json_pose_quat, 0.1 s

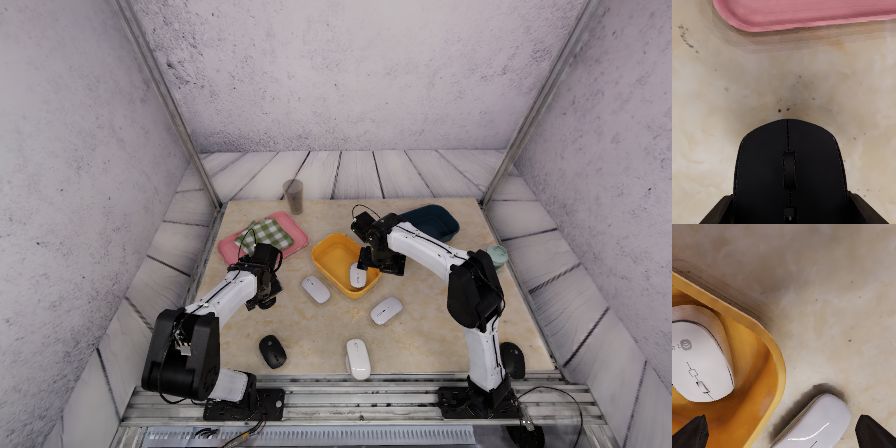R 354 -81 104, 15 -13 -98, -25 -96 9, 86. L 289 294 69, 29 17 -94, 55 -83 2, 61. Camera -124 63 885, 65 0 -76, -1 -100 -1
{"right": {"position": [0.354, -0.081, 0.104], "rotation": [0.054, 0.987, -0.124, 0.084], "gripper": 0.086}, "left": {"position": [0.289, 0.294, 0.069], "rotation": [0.039, -0.943, -0.286, -0.165], "gripper": 0.061}}

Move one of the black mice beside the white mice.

{"right": {"position": [0.354, -0.119, 0.105], "rotation": [0.053, 0.963, -0.237, 0.115]}, "left": {"position": [0.265, 0.262, 0.065], "rotation": [0.056, -0.937, -0.304, -0.161], "gripper": 0.056}}
